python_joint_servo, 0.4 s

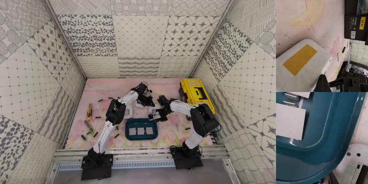R joints 22 97 54 -42 -19 -80, 247 -143 33, -7 34 -94, 98 20 0, 17. L joints -37 146 123 -44 50 -24, 367 -134 65, -27 -77 -58, -27 -52 81, 0. Camera -110 63 902, 60 -7 -80, -9 -100 2
right.servo_j([0.378, 1.695, 0.944, -0.741, -0.339, -1.390])
right.gripper.move(0.017)
left.servo_j([-0.649, 2.556, 2.149, -0.772, 0.874, -0.414])
left.gripper.move(0.000)

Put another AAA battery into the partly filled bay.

right.servo_j([0.374, 1.706, 0.921, -0.712, -0.339, -1.394])
left.servo_j([-0.646, 2.567, 2.150, -0.788, 0.849, -0.423])
